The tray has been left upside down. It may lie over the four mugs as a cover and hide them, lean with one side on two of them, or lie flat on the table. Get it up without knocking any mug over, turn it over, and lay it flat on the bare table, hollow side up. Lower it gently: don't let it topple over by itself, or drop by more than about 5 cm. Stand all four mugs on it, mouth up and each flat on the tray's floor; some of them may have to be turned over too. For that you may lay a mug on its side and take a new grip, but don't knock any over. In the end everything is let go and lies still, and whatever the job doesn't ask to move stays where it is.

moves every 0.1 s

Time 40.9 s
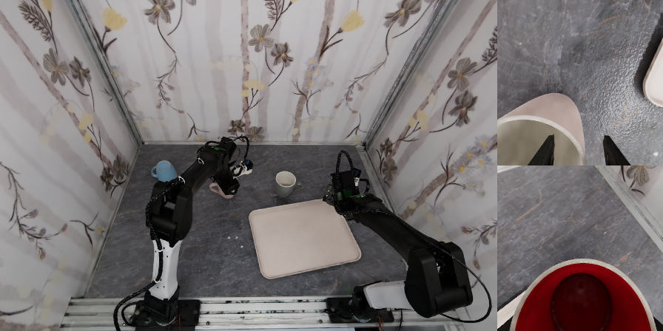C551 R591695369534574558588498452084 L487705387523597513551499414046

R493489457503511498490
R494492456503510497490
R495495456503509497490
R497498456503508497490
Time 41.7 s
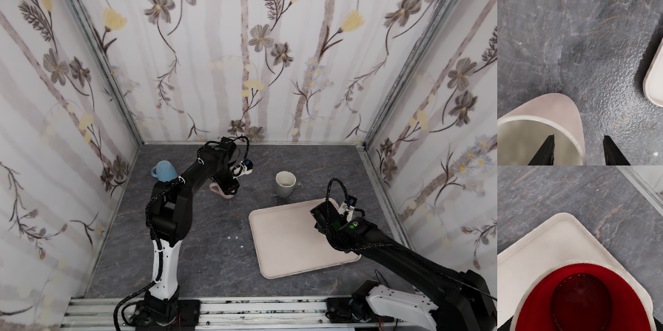C551 R580699344534576556586500449084 L487705387523597513551499414046

R509517474504508495490
R511509485505507495490
R510508492506506495490
R510507498506505495490
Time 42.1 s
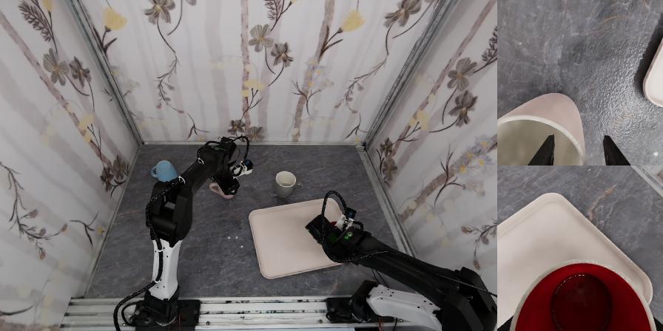C551 R580706338536576554584500446084 L487705387523597513551499414046

R509509499506504495490
R508506501506503495490
R506503503506502495490
R506501504506502495490
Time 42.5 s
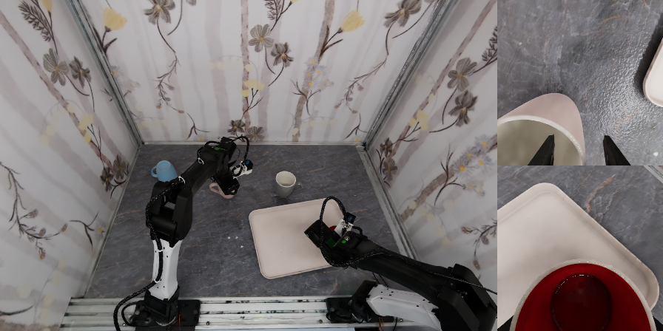C551 R580711337536576554583500444084 L487705387523597513551499414046

R506501504506502494490
R507501504505502494490
R507501503505502494490
R508500504505502494490
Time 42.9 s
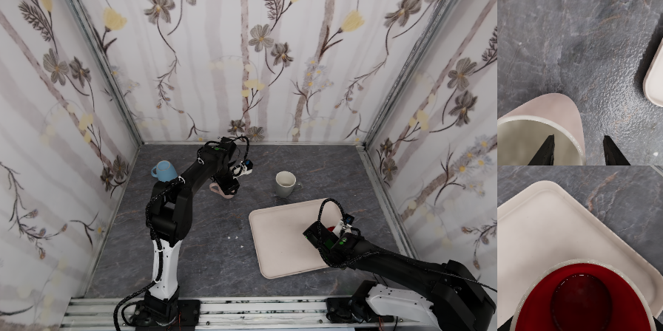C551 R580713337536575555583501444084 L487705387523597513551499414046

R508500502504502494490
R508500500503501494490
R508500499502501495490
R507500498501501495490
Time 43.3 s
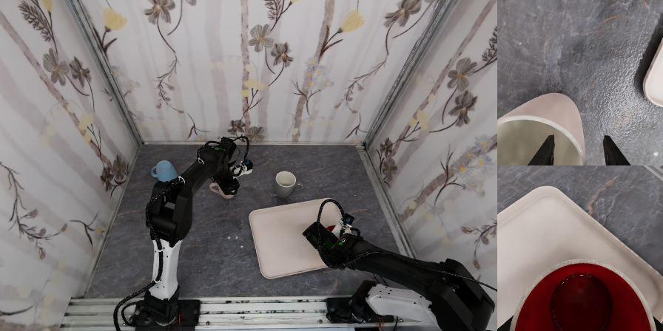C551 R580713338537573557583502444084 L487705387523597513551499414046

R507500497500501495490
R507500497500501495490
R507500497500501495490
R507499498500501496490
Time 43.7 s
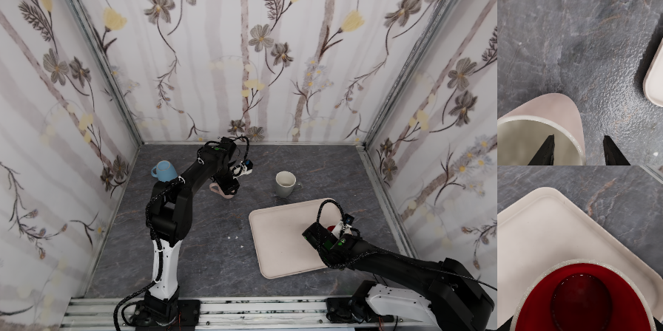C551 R581713338538572557582501443084 L487705387523597513551499414046

R506499498500501497490
R504499498
R503499498
R503499499
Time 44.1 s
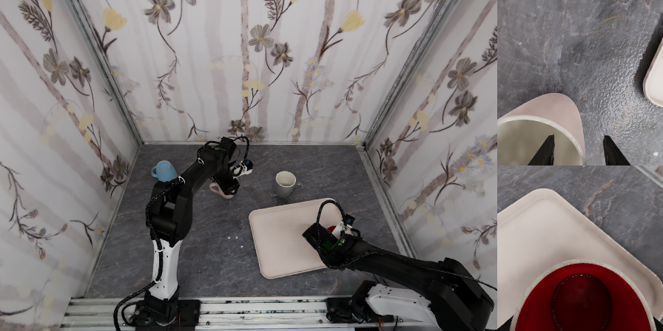C551 R581713338539572557582501443084 L487705387523597513551499414046

R502499499
hold
hold
hold
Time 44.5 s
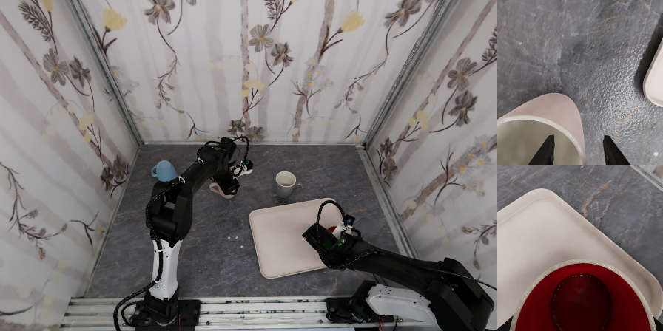C551 R582713338540572557582499443084 L487705387523597513551499414046

hold
hold
hold
R499499501500499500514 L500500500500500500460
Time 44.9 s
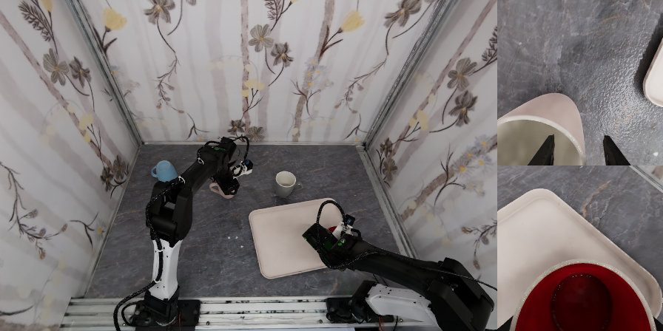C551 R582713337541572557582499443084 L487705387523597513551499414036

R499500501500500500511 L500500500500500500460
R499500501500500500510 L500500500500500500475
R498501500 L500500499499500500494
R497502499 L500500499499500500494
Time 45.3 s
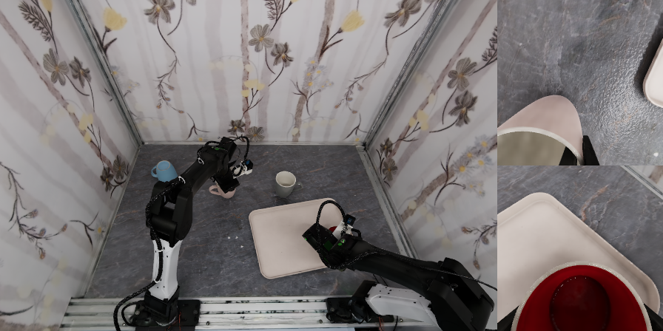C551 R583712338542570557582498442093 L487705387523597513551500414007

R497502499 L500500499499500500494
R494496495 L500492499
R491490490 L500483500
R486480483 L505475497500502500494
R485472479 L510467495501504499494
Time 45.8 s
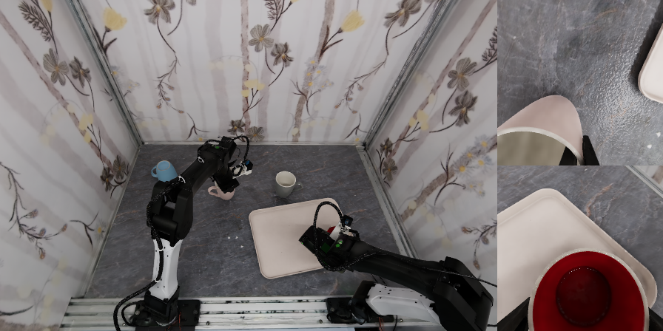C551 R578709335540571558584498446093 L486703385521597509551497414007

R486468474501503502500 L518465491503508498494
R488466472501504501500 L524465486504512498494
R497475480501505500500 L531471479504516497494
R507486487500507498500 L535472475504518496494
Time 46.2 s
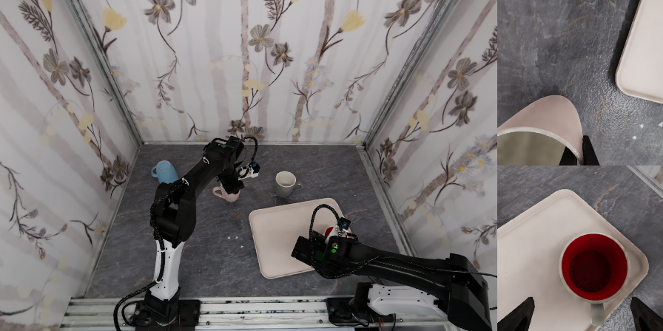C551 R571700328536572560585502447093 L492700379520598504541495409007

R513496493499507497500 L537471474505520495494
R509498496499505498500 L537469473506521494494
R505498498500503499500 L537468472507521494494
R503498499 L537468470506522494494
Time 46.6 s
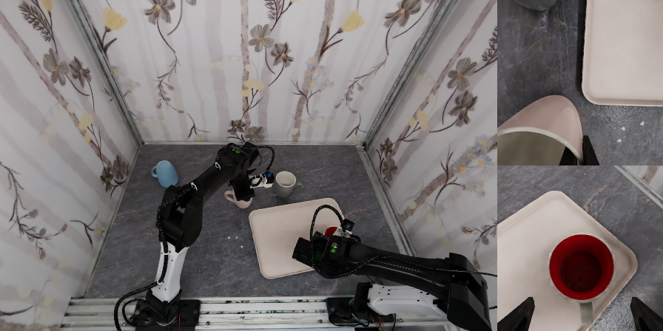C551 R574700327539572558583499444093 L504699371521598500522495402007

R502498500 L536469469506522494494
R501498501 L536472469505521494494
L536472470505521493494
L536472471505520493494
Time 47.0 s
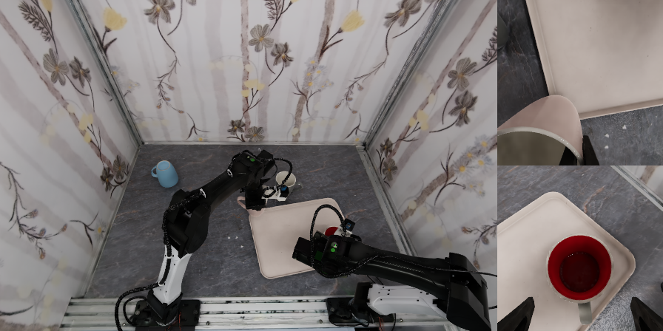C551 R574700327540571557582499443093 L514699360520598494500494400007

L536473472505519493494
L537474474505518492494
L533482479504516492494
L528491483504513493494
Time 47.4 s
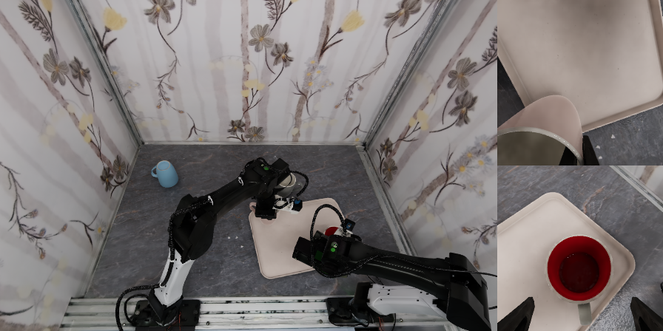C551 R574699327540571557582499443093 L523698350521597491482495402007

L519492492503508494494
L514499497503505495494
L511505500502504495494
L511509499502503495494
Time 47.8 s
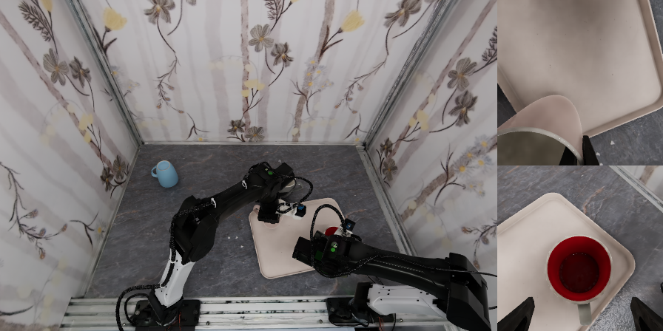C551 R574699327540571557582499443093 L525700348521597491478495403007

L510506500502503495494
L511503501502503494494
L512500502503502494494
L511501503503502494494
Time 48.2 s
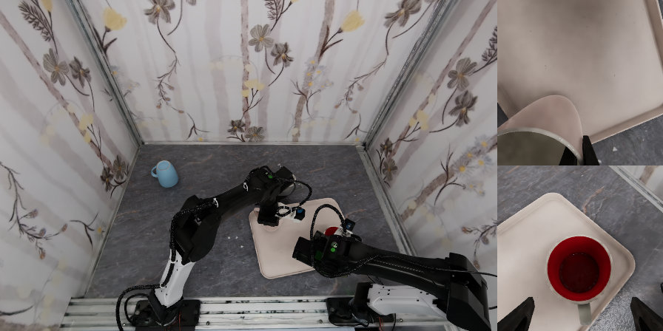C551 R574699327540571557582499443093 L525704347521597491477495403007

L510501502502502495494
L510503502502502495494
L510504502502502495494
L509504501502502495494
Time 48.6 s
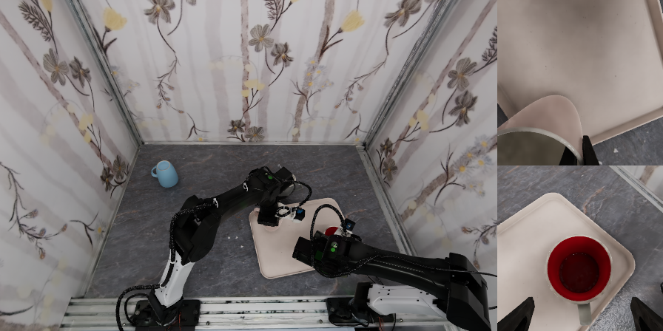C551 R574699327540571557582499443093 L525704347521597491477496403007

L509504501502502495494
L510503502501502496494
L510503502501502496494
L510503502501502496494
L510503502501502496494
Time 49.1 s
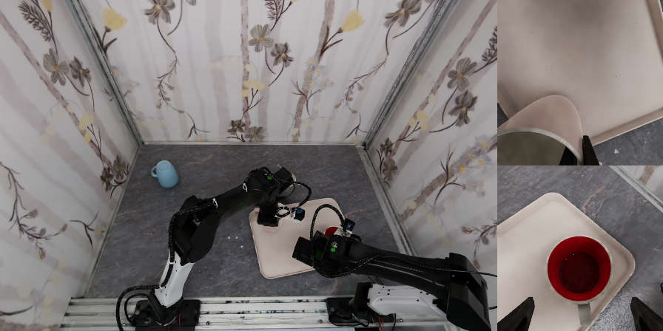C551 R574699327540571557582499443093 L525704348522597492477497403007

L509503502501502496494
L508503501501501497494
L507503501500501497494
L507503501500501497494
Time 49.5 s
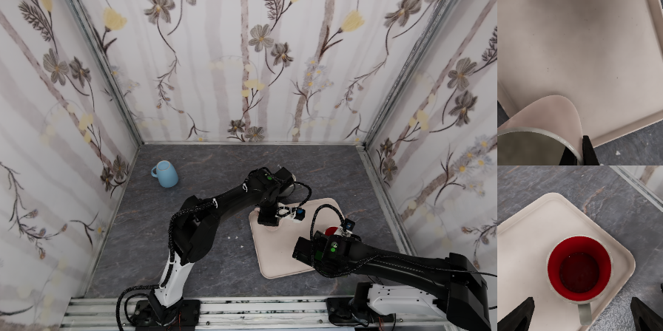C551 R574699327540571557582499443093 L526704348523597492476498403007

L507503500
L506503500
L506503500
L506503500
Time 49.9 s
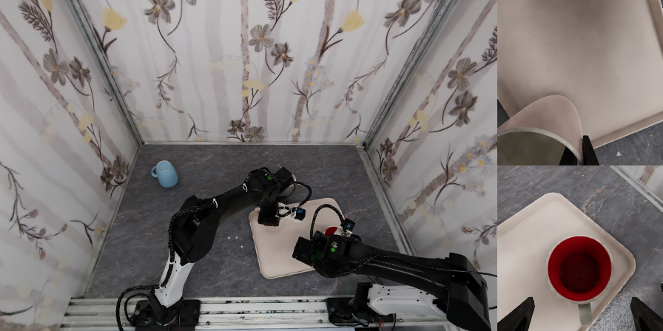C551 R574699327540571557582499443093 L526704348523597492476498403007

L505503500
L505503500
L505503499
L504503499
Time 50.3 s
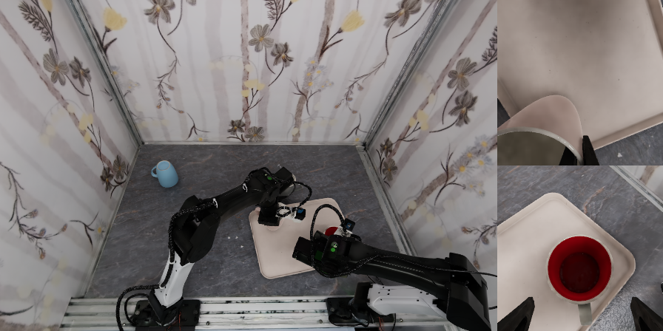C551 R574699327540571557582499443093 L526704348524597493476499403007

L504503499
L504503499
L503503499
L503503499
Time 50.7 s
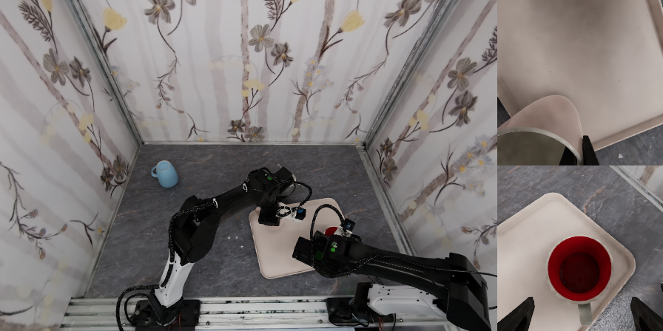C551 R574699327540571557582499443093 L527704348524597493476499403007

L503503498
L502503498
L502503498
L501503498
L501503498
L501503498
L501503498
L501503498
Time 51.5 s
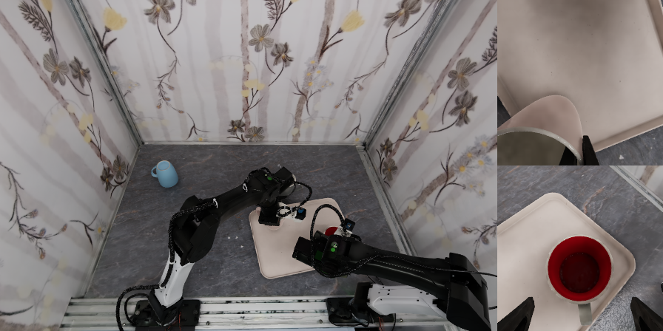C551 R574699327540571557582499443093 L527704348525597493476499403007

R500500500500500500460 L501503498499501500540
R500500499500500500460 L501503498499501500540
R500500499500500500471 L498502498499500501540
R500500499500500500492 L493495498499499503540
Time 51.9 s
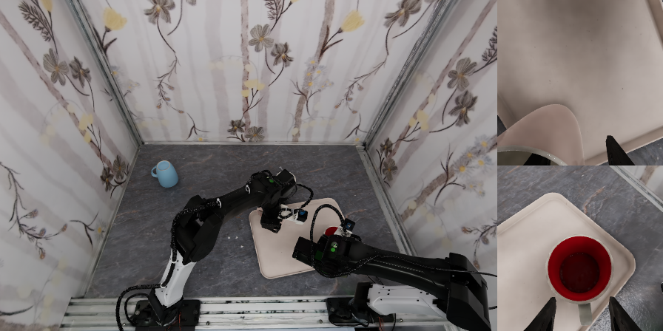C551 R574699327540571557582499443049 L529707348527596492474499404061

L492492499500498502540
L493491500500498502523
L494492500501498502507
L495492500
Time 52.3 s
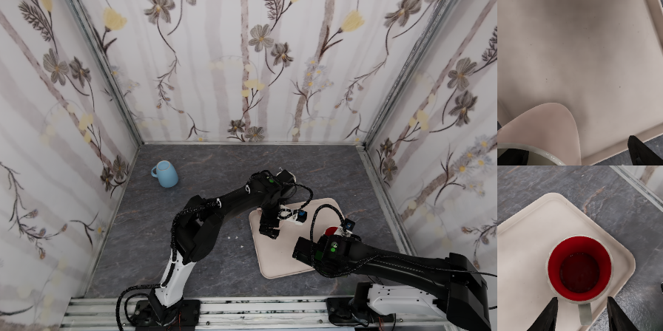C551 R574699327540571557582499443047 L528707347525596491474497404093

L497491502
L499491503
L500491503
R496497506499500500500 L500484504
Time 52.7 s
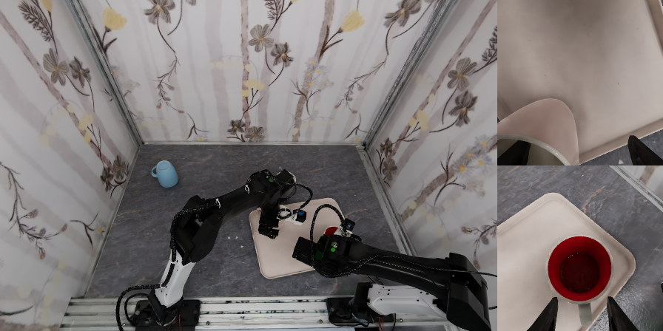C551 R574699327540571557582500443047 L527706347524597491475498403093

R491494512498499500500 L498479504
R484490521496497499500 L495473504
R479490527494494499500 L490471503500498500500
R474490532492491500500 L482474505500494502500
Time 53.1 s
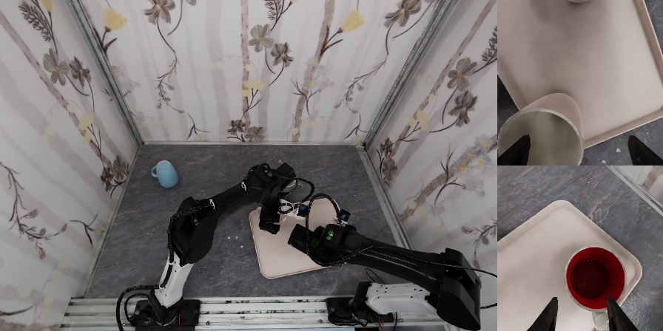C551 R570695334541572556582498443047 L527697348526596494476501403093

R471491533490488500500 L476479508501490503500
R469493534489485500500 L471488512502485504500
R468495535488483500500 L469495515503481504500
R468498536487481501500 L466504517504477505500
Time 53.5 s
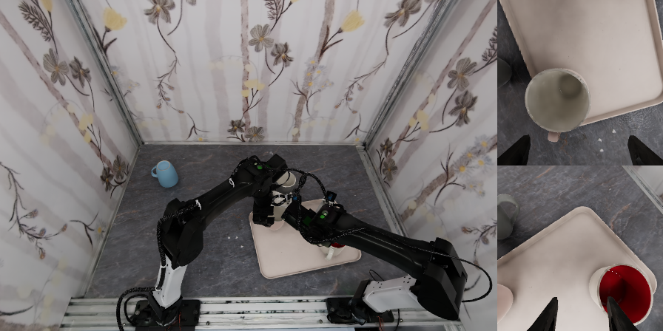C551 R563691345537576553587491452047 L519690352525597501490504401093

R468500537487480501500 L464511518504474505500
R467502538486478502500 L465513521505473505500
R466504538485476502500 L467512524506472503500
R466505539484475504500 L468510526508472502500
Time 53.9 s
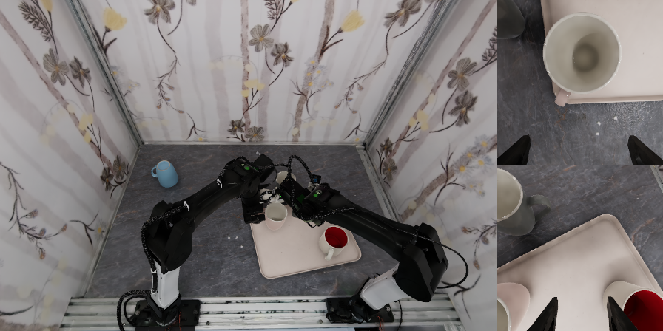C551 R556690357530583548593485468047 L508691356518598511515508401093

R466506539484474504500 L469509525508472502500
R466506538484473506500 L469509525509472501500
R466507538484472506500 L469509525509472501500
R466506536484471507500 L468510525509472500500
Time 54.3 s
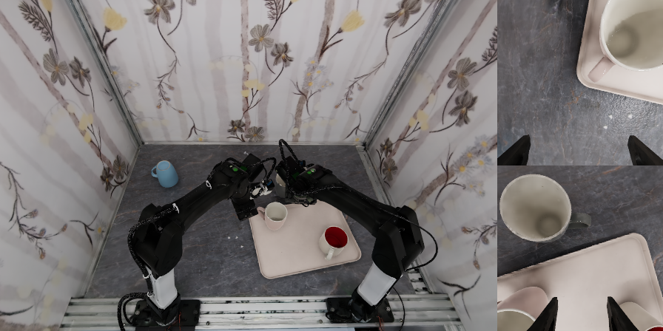C551 R548691371518590540598485490047 L498692362512597522540515410093

R467505535485471508500 L468509526509472500500
R467504532486471508500 L469508526510472500500
R467503531487471508500 L469508525510472500500
R466501530488472509500 L468508524510472499500
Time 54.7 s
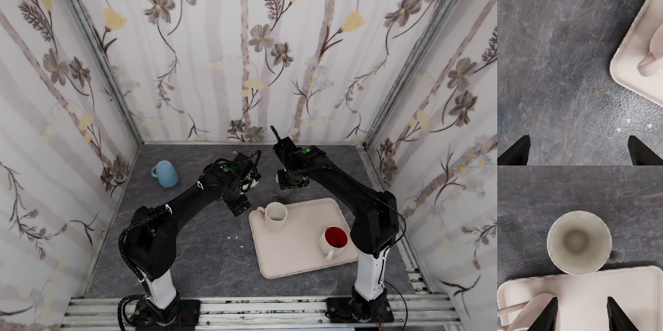C551 R540690384504594533599491514047 L488693367505595531563522425093

R466500529489472509500 L467508524511472499500
R476502516491479507500 L467508525511472499500
R485505503493485505500 L467507525512472499500
R492508493494490503500 L467507525512472499500
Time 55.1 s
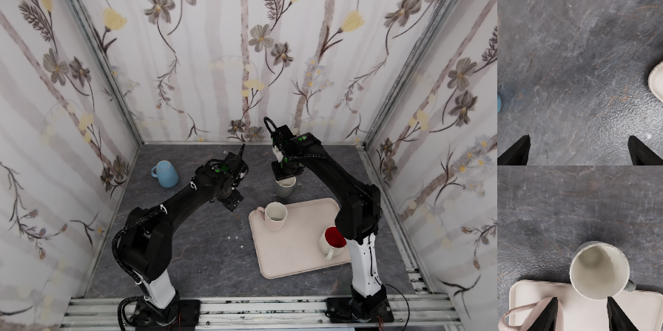C551 R535689390496596527595496530047 L479694373496592540580527446093

R492506495496493504500 L466507524512472499500
R492505499498495504500 L466507524513472498500
R492505500498496504500 L466506523513473498500
R494505501499498503500 L466506523514473498500
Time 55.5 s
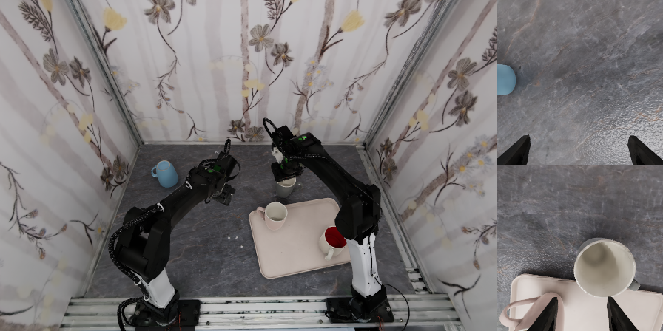C551 R534689389493597524594498534047 L469695378486588546591529472093

R495504502 L466505524514473498500
R497504503 L465505523515473499500
R498504503 L465506523515473499500
R499503502 L464508522515473499500
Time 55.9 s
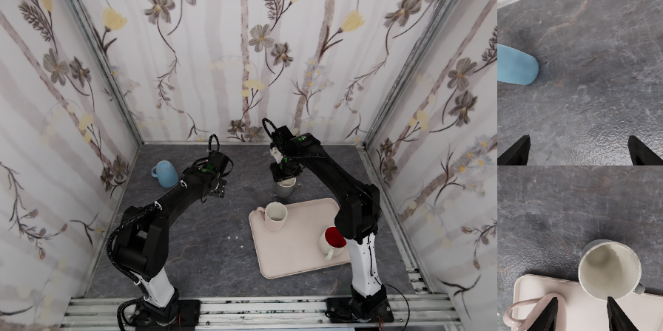C551 R533690389492597524594499535047 L460694384477582552596528499093

R500502502 L464510522515473499500
L463512522514473499500
L463514522514473499500
L463517521514473499500
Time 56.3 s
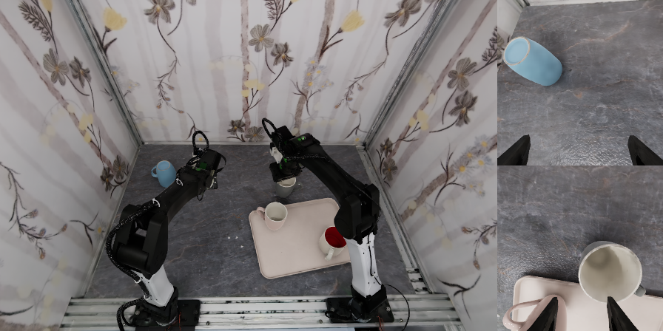C551 R533690390491597524594500535047 L450693390466576556594523527093

L463517520514473500500
L463517520514474500500
L463517519514474500500
L464515519514475500500
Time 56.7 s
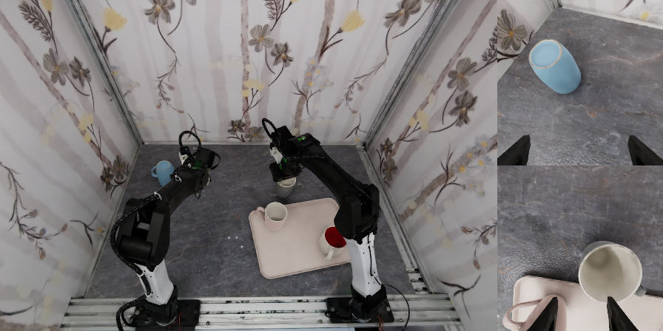C551 R533690390491597524594500535047 L441695395454570555585515551093

L468512518514478501500
L473509517513481501500
L481506514510486501500
L483505513509488502500
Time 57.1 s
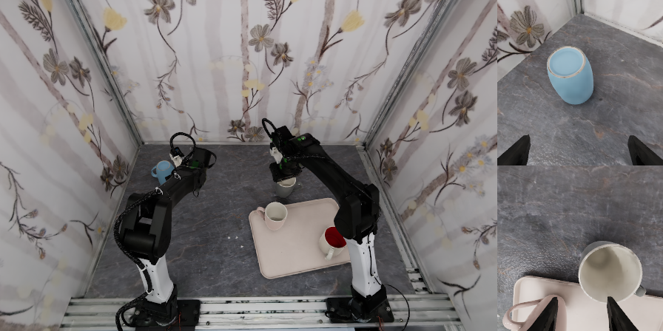C551 R533690390491597524594500535047 L434696397447565554576509565093

L484506513508489502500
L484508512507490502500
L483509511506490502500
L484509510506491502500
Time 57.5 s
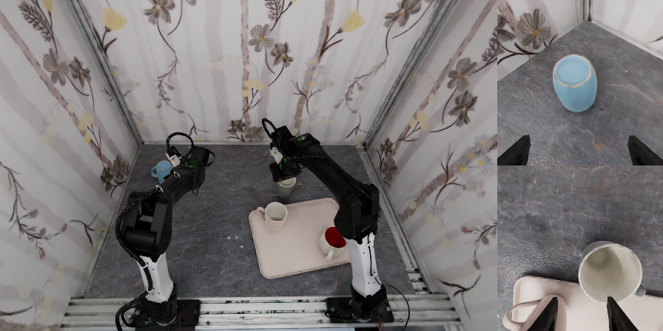C551 R533690390491597524594500535047 L432696399444563553571504570093

L484508510506491503500
L486508510506491503500
L488509509504493503500
L491508507503495503500
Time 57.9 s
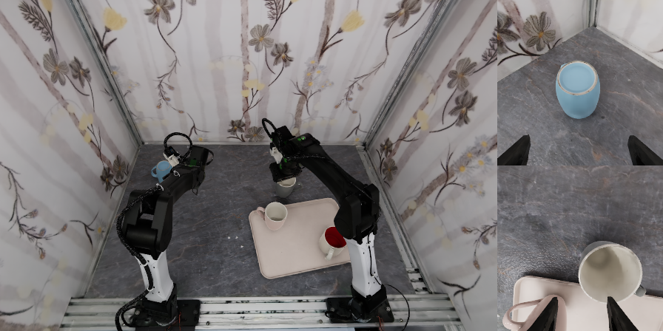C551 R533690390491597524594500535047 L430696401441561553567501574093

L492509506502496503500
L492509505501497503500
L492509505501497503500
L493508503500497503500
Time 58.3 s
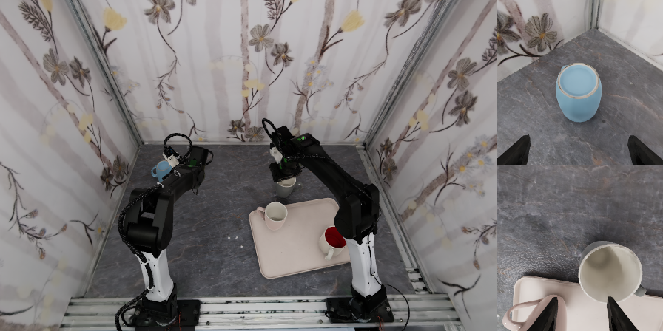C551 R533690390491597524594500535047 L428697402439559552565501576093

L496505502
L499501501
hold
hold
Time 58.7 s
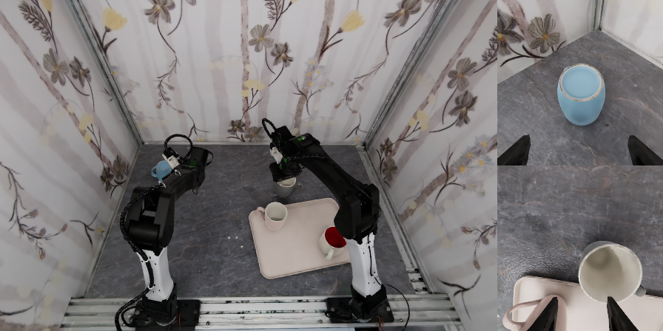C551 R533690390491597524594500535047 L427698402437558551564502577093

hold
hold
hold
R500507501
R499514502
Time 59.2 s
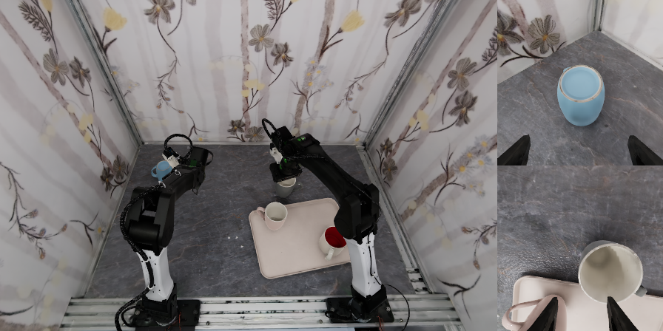C551 R533691389492597523594499535047 L427698402437558552564501577093

R498522505
R495523509
R494520511503499502500
R494512511503499502500
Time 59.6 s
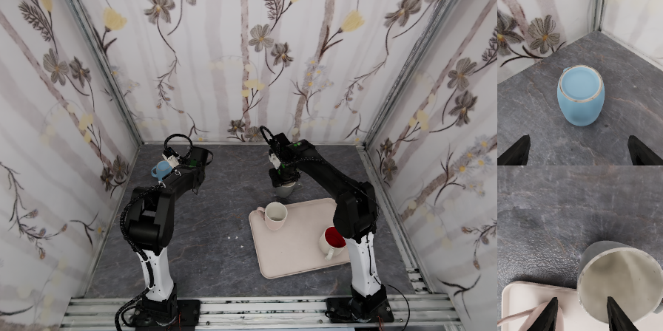C551 R533699389493598521594499535047 L427698402437558552564501577093

R495508510503499502500
R495506510504499502500
R495508508503499502500
R496509506502499502500
